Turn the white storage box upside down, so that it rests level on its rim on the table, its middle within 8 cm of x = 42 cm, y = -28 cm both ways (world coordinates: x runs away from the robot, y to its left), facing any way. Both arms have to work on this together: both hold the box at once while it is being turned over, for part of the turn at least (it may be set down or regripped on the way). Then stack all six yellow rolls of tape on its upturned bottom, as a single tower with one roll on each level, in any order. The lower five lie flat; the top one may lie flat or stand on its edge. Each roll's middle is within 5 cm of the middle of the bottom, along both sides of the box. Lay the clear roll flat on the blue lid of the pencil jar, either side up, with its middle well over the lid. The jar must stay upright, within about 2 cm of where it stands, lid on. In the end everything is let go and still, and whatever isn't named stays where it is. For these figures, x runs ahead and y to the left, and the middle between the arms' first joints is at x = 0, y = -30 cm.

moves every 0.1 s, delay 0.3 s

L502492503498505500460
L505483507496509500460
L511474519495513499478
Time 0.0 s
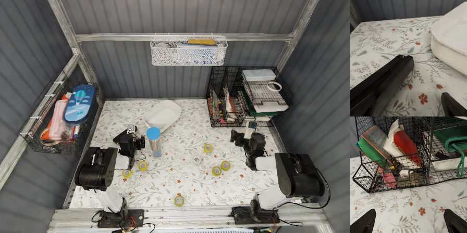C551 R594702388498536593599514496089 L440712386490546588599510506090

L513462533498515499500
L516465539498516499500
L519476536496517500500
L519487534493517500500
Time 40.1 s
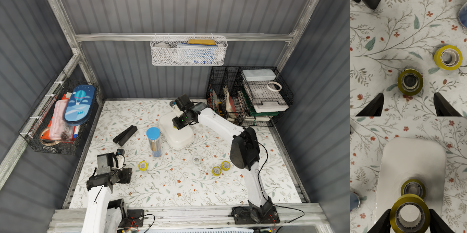C551 R506692396469587540577498564047 L437709331505587549599500490069

hold
R497504506 L501510503
R494507513 L503519506
R493511516 L503526507
R496516514 L502525508
R499515508 L499517509503498501500
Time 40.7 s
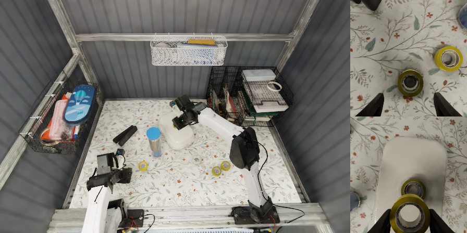C551 R506693397469587539577499564047 L437710331505587549599500490069

R498511506 L498511510504498501500
R497504505 L497504508504498501500
R496500504 L497501506502498501500
R496500503 L498500504
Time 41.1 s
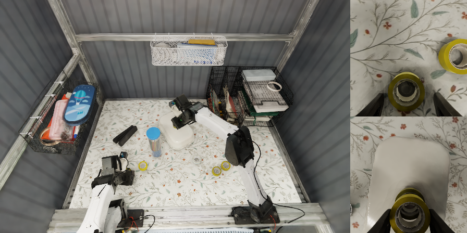C551 R505698401471588538577499563047 L438719331507588547599498489069

R497501503 L499500502
R498501502
R498502501
R499502500
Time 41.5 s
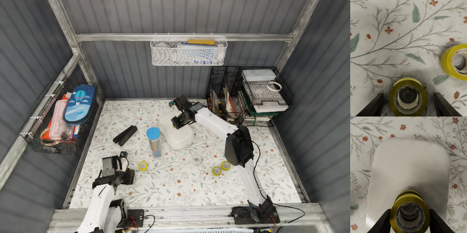C551 R505698401470587539577499564047 L438719333507587549599499489069

R500503499
R500502499500500500524 L499500500500500501460
R500502499500500500524 L499500501500500501460
R501502498500500500521 L500500500500500500460
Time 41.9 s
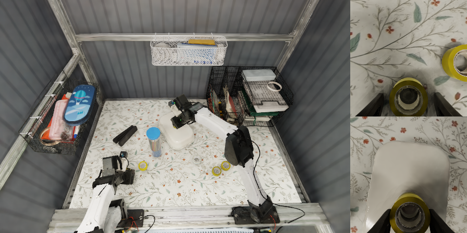C551 R504698402469587539577499564047 L438719333506587549600499490069

R501500498 L500499500500500500460
R501499498 L500500500500500500460
R500495500 L500499500500500500460
R503482497 L500486500
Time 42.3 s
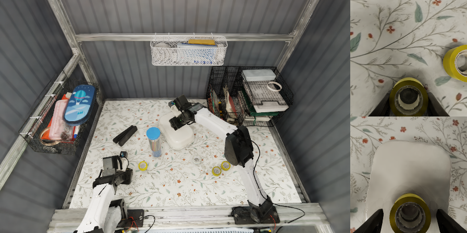C551 R504699402469587539577499564070 L437720333505587549600499490047

R505468493 L500472500
R509462487500498500500 L509464493
R511455483502496501500 L519463487500502500490
R517457479503494502500 L528470479498502499490
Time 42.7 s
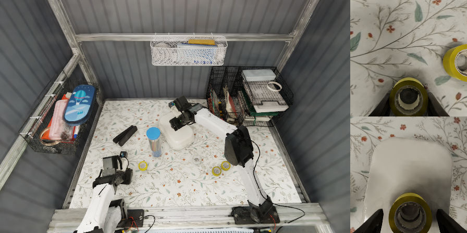C551 R505700401470588538577499564070 L438718333505588548600499490047

R521464475503493503500 L528477476494500499490
R525476475502493502500 L526478480494497499490
R525483480503493503500 L524477484495495500490
R524486482503492503500 L524476490497493500490
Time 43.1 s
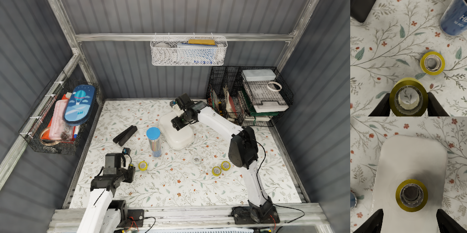C551 R509692395468588536574499567070 L447705331510585552598499482047

R523486483504492503500 L524476495497492501490
R522484483505491504500 L524477502498492501490
R521485483505491504500 L523477506499492501490
R521486482505491504500 L524477511501493501490
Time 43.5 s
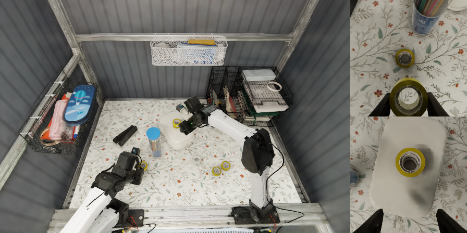C551 R519692388467588533570500572070 L459698327513586548597498477047

R521488483504491504500 L525477513501494501490
R522490482504491504500 L527478517501495501490
R522491482504491504500 L527479519502496500490
R522493481504491503500 L527481521502497501490
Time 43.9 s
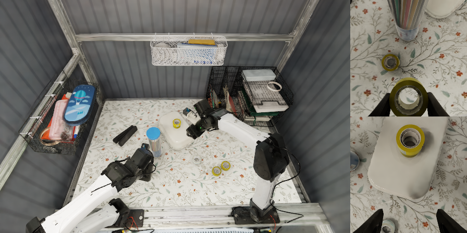C551 R527691381463587531564500577070 L470691329512587547598498478047

R521493481504491503500 L528480523503498500490
R521494481504491503500 L530481527
R522496481503490503500 L530483528503499500490
R522497481503490503500 L529484530503500500490
